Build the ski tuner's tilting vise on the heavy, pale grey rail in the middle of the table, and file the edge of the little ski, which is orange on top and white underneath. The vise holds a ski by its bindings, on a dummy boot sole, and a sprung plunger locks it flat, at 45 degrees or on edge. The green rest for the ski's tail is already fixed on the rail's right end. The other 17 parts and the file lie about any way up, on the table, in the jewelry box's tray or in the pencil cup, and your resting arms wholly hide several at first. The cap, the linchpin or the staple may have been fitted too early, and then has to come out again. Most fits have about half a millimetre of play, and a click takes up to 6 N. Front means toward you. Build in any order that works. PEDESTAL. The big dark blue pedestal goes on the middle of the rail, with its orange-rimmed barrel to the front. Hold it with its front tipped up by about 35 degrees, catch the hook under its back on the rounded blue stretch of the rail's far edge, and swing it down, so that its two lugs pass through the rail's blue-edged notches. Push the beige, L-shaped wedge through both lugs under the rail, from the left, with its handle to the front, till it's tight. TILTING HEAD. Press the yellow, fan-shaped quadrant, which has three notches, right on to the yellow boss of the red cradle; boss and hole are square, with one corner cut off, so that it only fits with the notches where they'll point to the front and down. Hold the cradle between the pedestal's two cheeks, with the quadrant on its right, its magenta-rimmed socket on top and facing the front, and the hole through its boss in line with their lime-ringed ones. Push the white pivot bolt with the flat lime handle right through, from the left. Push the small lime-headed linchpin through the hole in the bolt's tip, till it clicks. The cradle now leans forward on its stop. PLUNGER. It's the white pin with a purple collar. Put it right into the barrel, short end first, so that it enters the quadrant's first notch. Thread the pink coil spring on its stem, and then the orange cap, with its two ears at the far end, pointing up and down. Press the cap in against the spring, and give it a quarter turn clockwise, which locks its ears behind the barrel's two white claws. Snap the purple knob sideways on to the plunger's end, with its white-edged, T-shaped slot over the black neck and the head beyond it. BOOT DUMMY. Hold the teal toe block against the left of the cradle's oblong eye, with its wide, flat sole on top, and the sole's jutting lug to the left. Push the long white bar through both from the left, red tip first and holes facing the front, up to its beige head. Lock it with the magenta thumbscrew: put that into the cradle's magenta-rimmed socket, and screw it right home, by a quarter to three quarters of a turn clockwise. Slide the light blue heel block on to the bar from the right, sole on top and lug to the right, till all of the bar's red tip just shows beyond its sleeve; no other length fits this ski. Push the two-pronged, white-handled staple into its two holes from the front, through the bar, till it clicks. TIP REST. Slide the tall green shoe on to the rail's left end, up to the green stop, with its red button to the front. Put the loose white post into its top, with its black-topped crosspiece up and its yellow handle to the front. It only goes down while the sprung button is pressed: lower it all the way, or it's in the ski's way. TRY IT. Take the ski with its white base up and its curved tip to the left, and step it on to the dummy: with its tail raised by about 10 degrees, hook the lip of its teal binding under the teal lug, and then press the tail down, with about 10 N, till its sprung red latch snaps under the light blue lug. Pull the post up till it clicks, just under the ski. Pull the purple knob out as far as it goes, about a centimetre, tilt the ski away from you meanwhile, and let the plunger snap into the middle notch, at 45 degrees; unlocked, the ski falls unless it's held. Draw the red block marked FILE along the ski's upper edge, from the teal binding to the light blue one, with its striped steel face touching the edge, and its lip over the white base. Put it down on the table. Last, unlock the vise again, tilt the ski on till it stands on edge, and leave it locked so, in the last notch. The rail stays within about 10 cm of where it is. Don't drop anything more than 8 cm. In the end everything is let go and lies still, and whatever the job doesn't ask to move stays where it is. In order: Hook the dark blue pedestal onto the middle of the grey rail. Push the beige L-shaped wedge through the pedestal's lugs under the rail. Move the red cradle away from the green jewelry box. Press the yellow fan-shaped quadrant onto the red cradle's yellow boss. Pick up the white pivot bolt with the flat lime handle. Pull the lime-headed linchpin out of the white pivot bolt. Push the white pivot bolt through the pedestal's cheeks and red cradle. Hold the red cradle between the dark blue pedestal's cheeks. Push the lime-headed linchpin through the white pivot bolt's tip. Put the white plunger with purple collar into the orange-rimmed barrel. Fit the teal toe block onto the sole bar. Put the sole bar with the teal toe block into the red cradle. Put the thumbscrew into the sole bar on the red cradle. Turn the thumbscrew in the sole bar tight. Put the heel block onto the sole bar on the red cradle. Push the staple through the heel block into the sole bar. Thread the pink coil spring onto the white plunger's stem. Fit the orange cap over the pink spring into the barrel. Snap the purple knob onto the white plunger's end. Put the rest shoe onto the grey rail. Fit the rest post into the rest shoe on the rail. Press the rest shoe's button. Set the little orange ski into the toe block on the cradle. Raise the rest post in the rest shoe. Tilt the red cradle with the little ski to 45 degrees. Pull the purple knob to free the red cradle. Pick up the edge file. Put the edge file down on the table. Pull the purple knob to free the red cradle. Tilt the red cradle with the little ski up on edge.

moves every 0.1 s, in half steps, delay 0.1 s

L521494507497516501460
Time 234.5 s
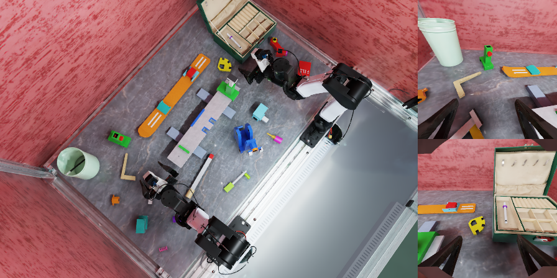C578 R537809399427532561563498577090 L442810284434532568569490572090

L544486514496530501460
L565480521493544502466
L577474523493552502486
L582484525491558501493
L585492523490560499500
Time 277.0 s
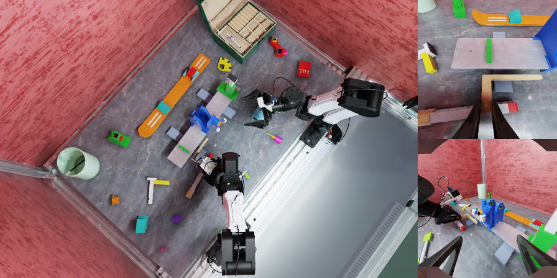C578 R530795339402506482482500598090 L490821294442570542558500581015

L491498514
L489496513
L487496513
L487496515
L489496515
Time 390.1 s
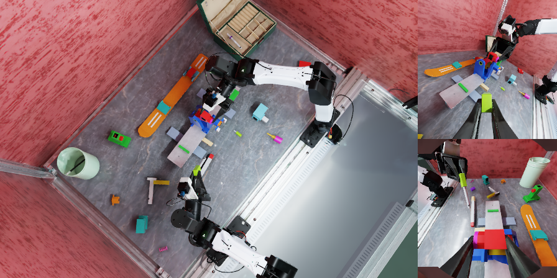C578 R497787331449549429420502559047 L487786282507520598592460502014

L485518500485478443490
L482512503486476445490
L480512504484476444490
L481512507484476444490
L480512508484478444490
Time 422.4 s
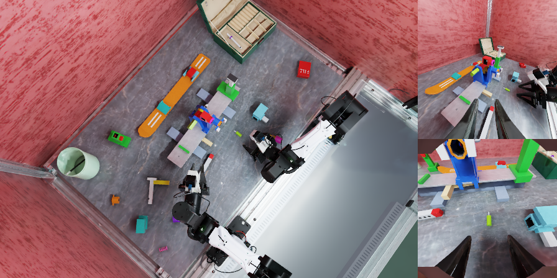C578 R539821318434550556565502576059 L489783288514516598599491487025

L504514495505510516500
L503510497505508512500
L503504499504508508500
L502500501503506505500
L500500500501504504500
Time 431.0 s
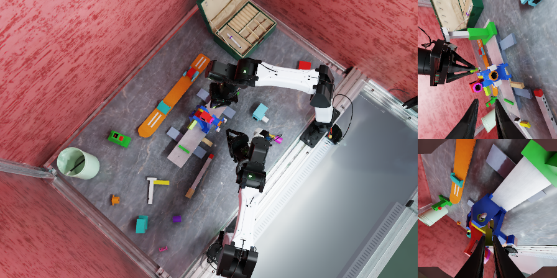C578 R502792344461589475592539497011 L515784316459555573519583448025

R487490500498500506490
R487488500500500506490
R489488501
R489488501
R489490501
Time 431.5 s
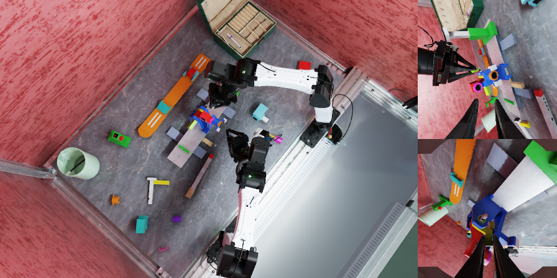C578 R501792344460588475592540497011 L515784316459555573519583448025

R492490499
R494492500
R496496499
hold
hold
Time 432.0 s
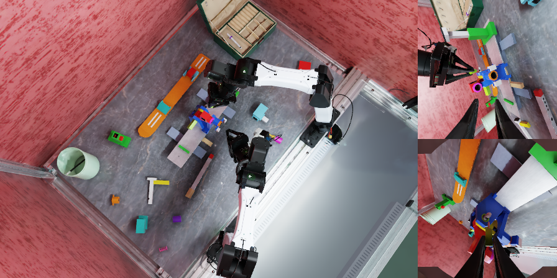C578 R500790344458587475591542497011 L515785316459555573519583448025

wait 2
R499506497501500503490
R497510495502498507490
R499514497502500507490
R503512503
R503500505
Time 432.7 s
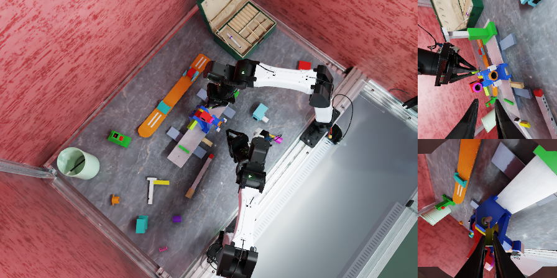C578 R499793344457587475590544497011 L515784316459555573519583448025

R503496503
R503500503
R503502503
R501504504
R501506504
R501506504
R501506504
R501504504
R501506504
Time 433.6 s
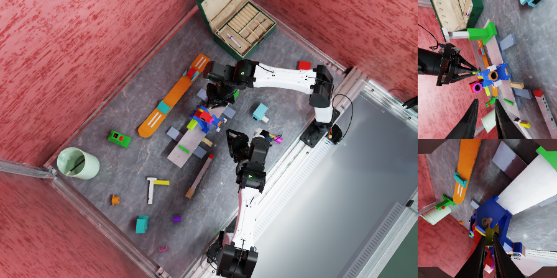C578 R499793344456586474590544497011 L515785316459555573519583448025

R501504504
R501504504
R501504504
R501504504
R503496497
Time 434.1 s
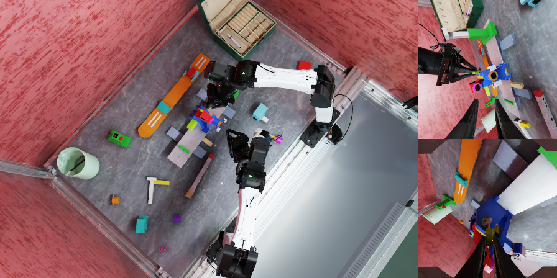C578 R499793344455586474589545497011 L515785316459555573519583448025

R504490489500498500490
R508484488
R510480489
R511480491
R511480491
R511480491
R511480491
R511480491
R511480491
R509484492
R506490496
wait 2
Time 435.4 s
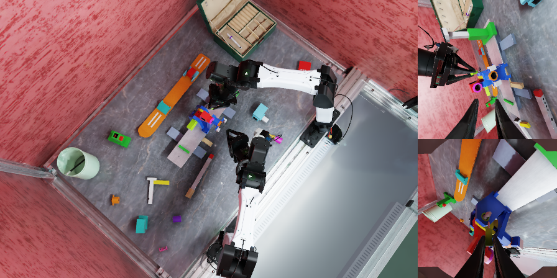C578 R501791342456586474589545497011 L515785316459555573519583448025

R495498503
R495498503
R496500501
hold
R497504501
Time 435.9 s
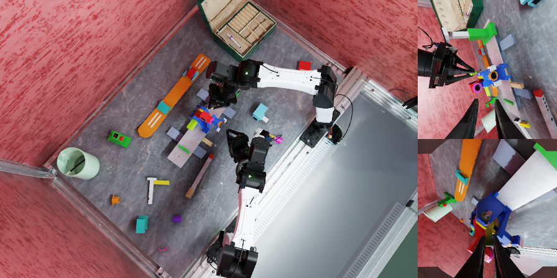C578 R500790343455586474589546497011 L515785316459555573519583448025

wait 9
R498504506
R498508512503502499490
R498508512
R498508512
R499508508
R499506508
R500506506
R500506506
R499506504
R499506504
R501504504
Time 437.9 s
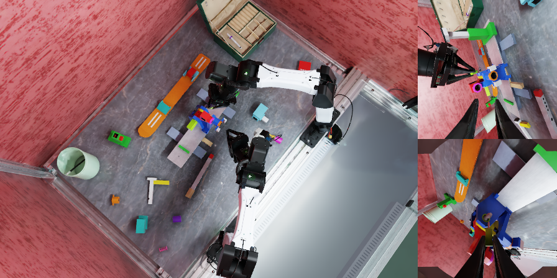C578 R500791343456586475589545497011 L515785316459555573519583448025

R501500503
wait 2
R501500503
R499502504
R497504503
R497506501
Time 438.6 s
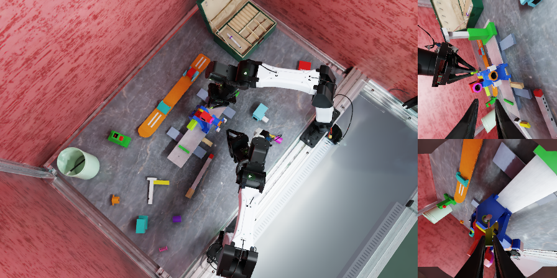C578 R500791344455586475589545497011 L515785316459555573519583448025

R497508501
R496510501
R497514501
R497516501
R497516501
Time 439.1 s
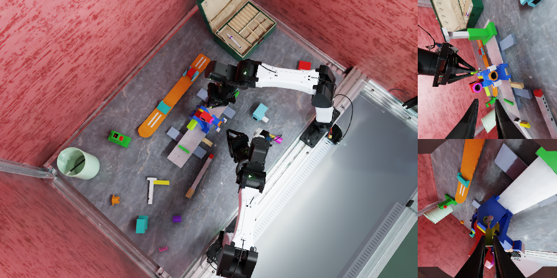C578 R499792344455586476589546497011 L515785316459555573519583448025

R497516501
R499516502
R502516501
R503516499
R505516497
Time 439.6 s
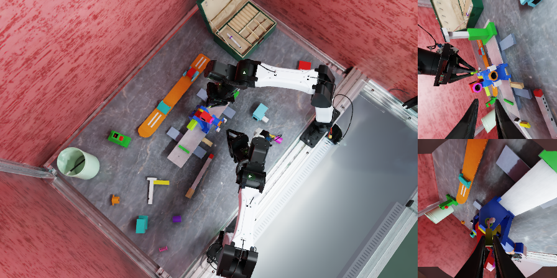C578 R498792345454585476588547497011 L515785316459555573519583448025

R505514497
R505514497
R505514497
R508512496
R508512496
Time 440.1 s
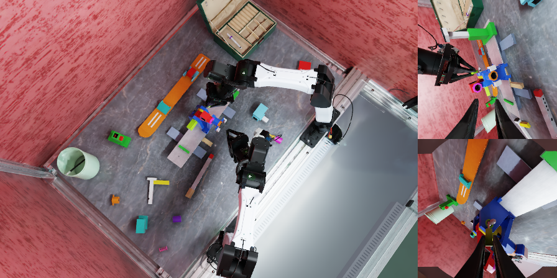C578 R497792345453585476588547497011 L515785316459555573519583448025

R509510497
R509510497
R509508497
R508506496
R508506496
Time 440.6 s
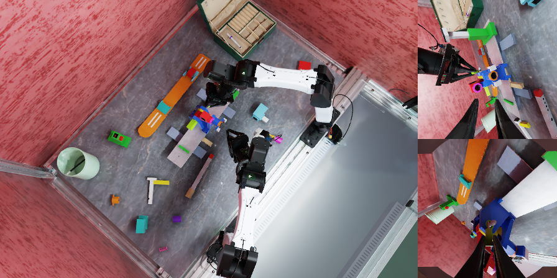C578 R497793345453585476588548497011 L515785316459555573519583448025

R508506496
R507506498
R507506498
R507506498
R507506498
R507506498
R507506498
R507506498
R507506498
R507506498
R507506498
R506506500
R506504500
R504504499
R505502497
R504502499
R501498496500500500490
R496496494501498503490
R496496494
R497496495
R497496495
R496496494
R496496494
R497496495
R497496495
R497496495
R497496495
R497496495
R497496495
R502490494
R504482493
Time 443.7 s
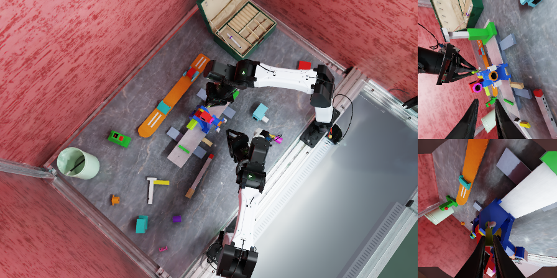C578 R497793346453585477588547498011 L515785316459555573519583448025

R509476492
R513470492
R516474490508496507490
R516476488520492511490
R519480487529488516490
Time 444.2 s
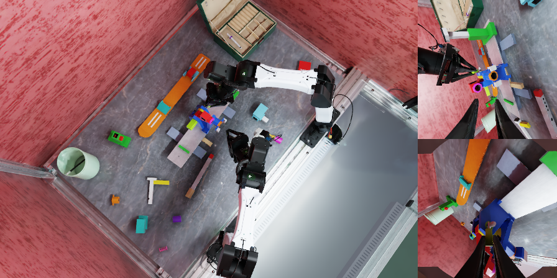C578 R498793345452585480587549501011 L515785316459555573519583448025

R519482487531486516490
R519486487531486516490
R517490487531486514490
R512496489533486515490
R480470508538488533490
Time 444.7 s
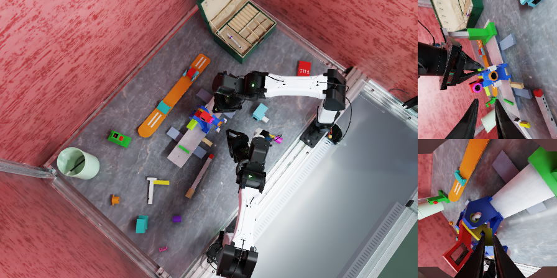C578 R508801339458590489588543520011 L515785316459555573519583448025

R457436522541490549490
R445416526542490558490
R449422521543488556490
R450428518542488553490
R455434515542486551490
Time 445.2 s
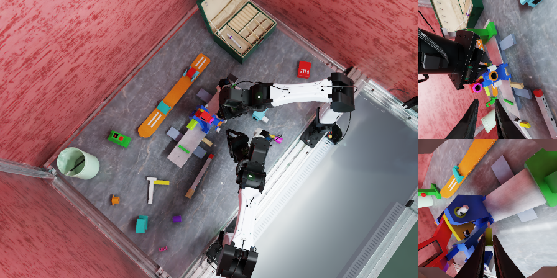C578 R509802339448586503580547538011 L515785316459555573519583448025

R456438511542486547490
R455442515531492541490
R454446519519496533490
R457450517510498528490
R461450517507500525490
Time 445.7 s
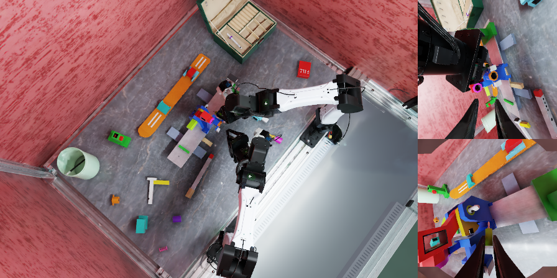C578 R508801340440579511572547551011 L515785316459555573519583448025

R461450517505502525490
R461450517505504525490
R461450517503504524490
R461450517503504524490
R462450515503504524490
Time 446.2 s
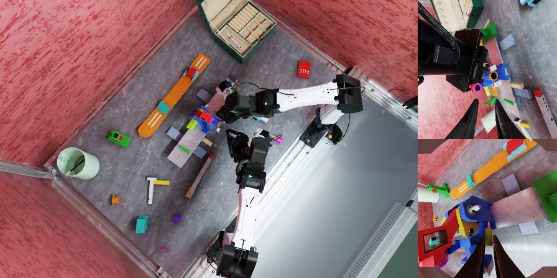C578 R508801340440579511571547552011 L515785316459555573519583448025

R463452511503502524490
R463452509503502524490
R468456509501502521490
R473462504501502517490
R482472503500502513490
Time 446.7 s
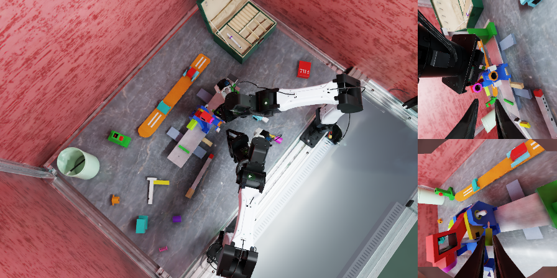C578 R504797341434574513568551552011 L515785316459555573519583448025

R491484501500500506490
R500494500
hold
hold
R503498499
hold
R503498499
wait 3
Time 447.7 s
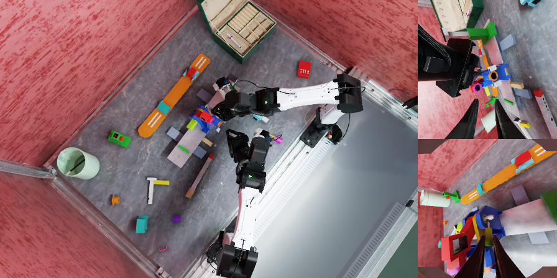C578 R503795341432572513567554552011 L515785316459555573519583448025

hold
R503502499
hold
hold
hold
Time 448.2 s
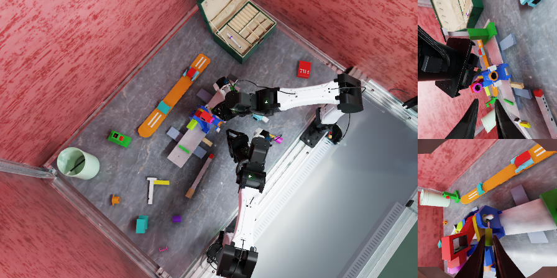C578 R503795341432572513567553552011 L515785316459555573519583448025

hold
R497504495
R494508492
R494508492
R496508494
R495508496
R495508496
R496508494
R496508494
R495508496
R496508499
R497510497
R499512497
R501512498
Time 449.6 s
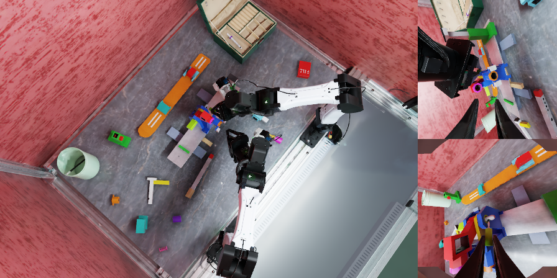C578 R502795341431571513566554552011 L515785316459555573519583448025

R501510498
R503506499
R503504499
R502504501
R504504501
R504504501
R504504501
R504504501
R502504501
R502504501
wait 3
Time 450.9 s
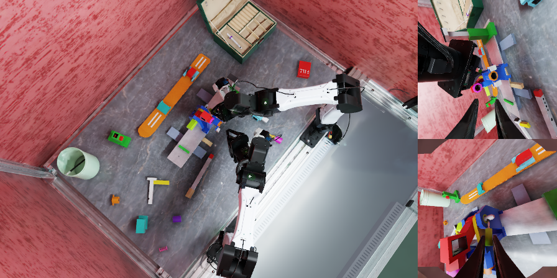C578 R502796341432572513567554552011 L515785316459555573519583448025

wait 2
R501500504
R501500509
R501502509
R501500509
R500500506
R499498504
R499498504
R499498504
R499498504
R499498504
hold
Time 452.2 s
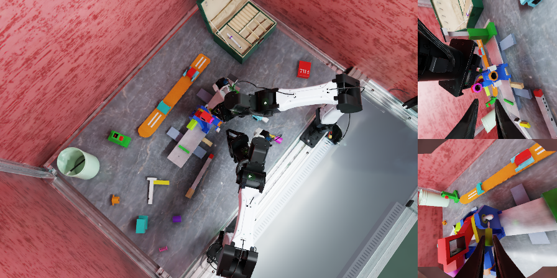C578 R502796341432572514567553552011 L515785316459555573519583448025

hold
hold
hold
hold
hold
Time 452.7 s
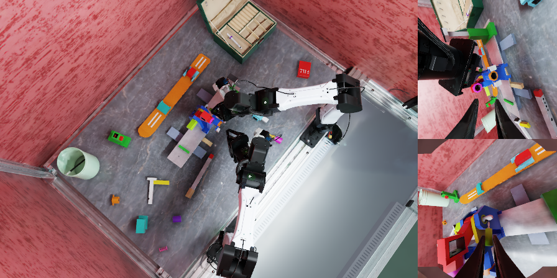C578 R502796341432572513567553552011 L515785316459555573519583448025

hold
R498496499498498499490
R498494499496496499490
R496494499
R496494499
R494494498
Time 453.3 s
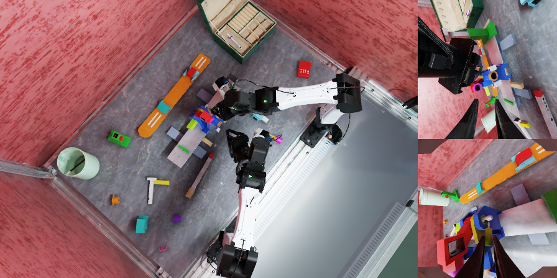C578 R502797342432573511566554552011 L515785316459555573519583448025

R494494500
R493494502
R491494503
R491494503
R488494505
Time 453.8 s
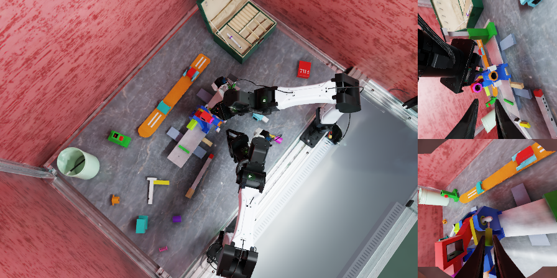C578 R502797342433573511566554552011 L515785316459555573519583448025

R488494505
R488492505
R489490501
R492488499
R492488499
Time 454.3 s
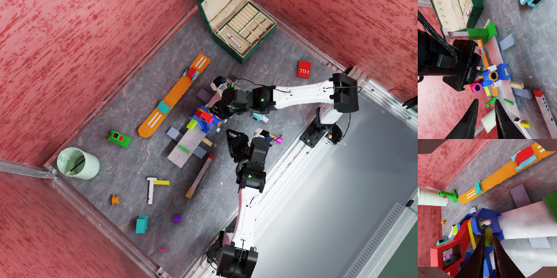C578 R501798343433574510567553552011 L515785316459555573519583448025

R492488499
R492488499
R494490500
R494490500
R496490501
R496490501
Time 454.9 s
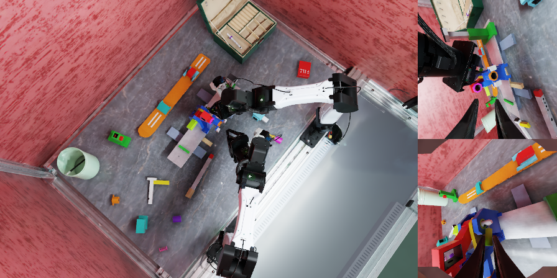C578 R501798343434574510567553552011 L515785316459555573519583448025

R496492501
R496492501
R496492501
R496492501
R496492501
R496492501
R496492501
R496492501
R496492501
R496492501
R496492501
R496492501
R496492501
R496492501
R496492501
R496494501
R502494492499500497490
R509494484498498493490
R514490482498498493490
R518488483
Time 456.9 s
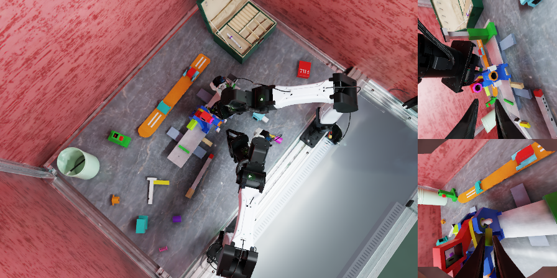C578 R501797342435576510568551552011 L515785316459555573519583448025

R519484481
R521480480
R520482483
R521492488
R523520493497502489490
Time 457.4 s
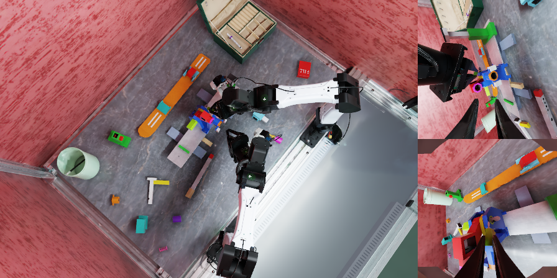C578 R500789341430571510564556553011 L515785316459555573519583448025

R528542498497502482490
R527548500498502480490
R525550500498502480490
R523552499498502480490
R521554500499500479490
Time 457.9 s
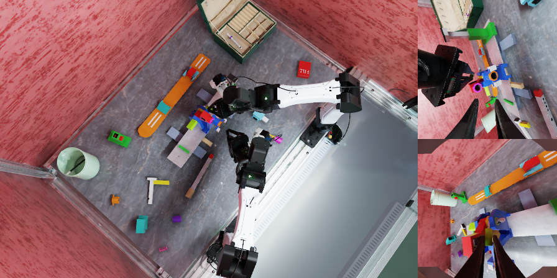C578 R499788341429570510563557553011 L515785316459555573519583448025

R523556499499500479490
R525558500497500476490
R528562498497500476490
R530562497497500476490
R530564497498500474490
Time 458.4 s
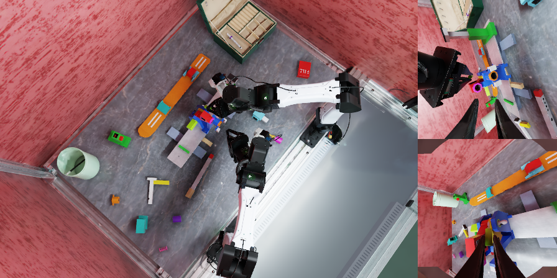C578 R498787341428569510562558553011 L515785316459555573519583448025

R531564495497500476490
R530560497497500476490
R528550497498500480490
R524538497499500485490
R518526497499500489490
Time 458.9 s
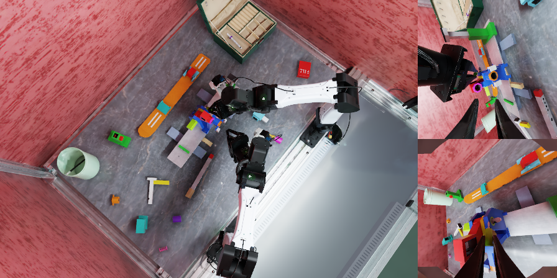C578 R500792341432573510566554553011 L515785316459555573519583448025

R518524497499500489490
R516524497499500489490
R507512498
R494490500
R489482501499500508490
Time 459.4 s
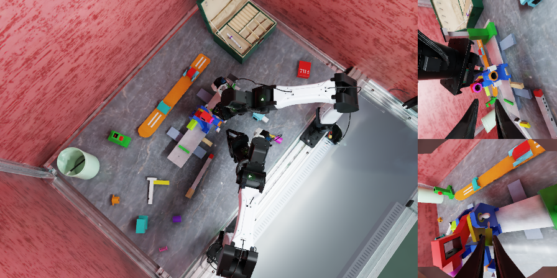C578 R504797341439578509570549552011 L515785316459555573519583448025

R487482500499500508490
R487480500499500508490
R488482498499500508490
R489482501500500506490
R492484499500500506490
R494486500
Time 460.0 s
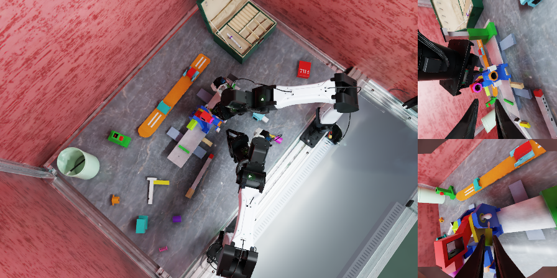C578 R503797341437577509569550552011 L515785316459555573519583448025

R496488501
R497490501
R498492499
R498492499
R500494500
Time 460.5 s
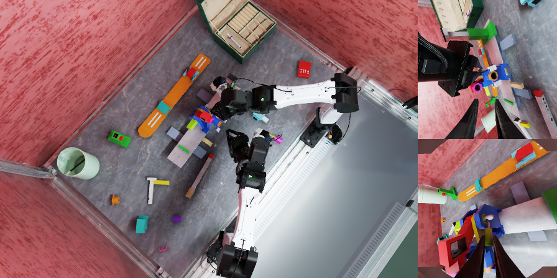C578 R502796341436576509568551552011 L515785316459555573519583448025

R502496501
hold
hold
R502500501
R499502502
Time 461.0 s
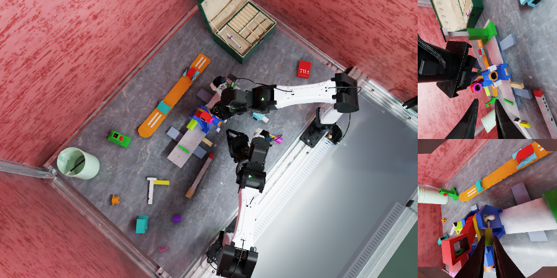C578 R502795341436576509568552552011 L515785316459555573519583448025

R499504502
R497504503
R497506503
R494506504
R494506506
R491508508
R491508508
R491510508
R491514508
R491516510
R491516508
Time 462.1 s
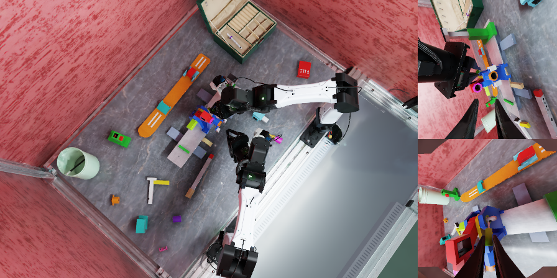C578 R501794341435575509567553552011 L515785316459555573519583448025

R492518506
R492520506
R492520504
R494520504
R496520505
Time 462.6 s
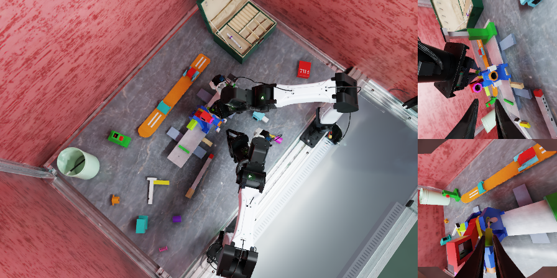C578 R500794342435575509567553552011 L515785316459555573519583448025

R497518503
R497518503
R503510497503500499490
R507504492504500501490
R513506494501494503490
R518506502499488504490
R517506499499488504490
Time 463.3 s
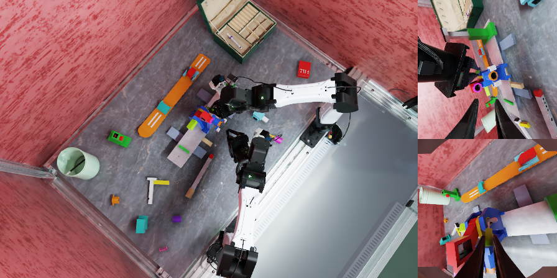C578 R501794341434574507565553554011 L515785316459555573519583448025

R517506499496484505490
R515506500496480505490
R515506500497484503490
R513506498497488501490
R511506497
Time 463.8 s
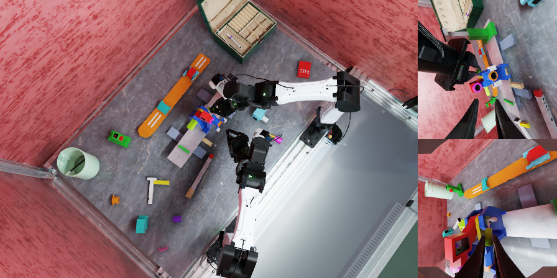C578 R501795342431572499559557558011 L515785316459555573519583448025

R513506498
R513506498
R514506496
R513506498
R511504499
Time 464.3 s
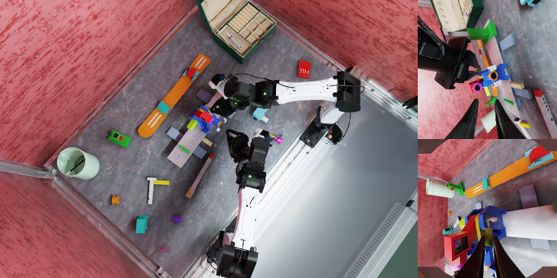C578 R502796342431572498558557559011 L515785316459555573519583448025

R504498499
R503494499
R503496499
hold
hold
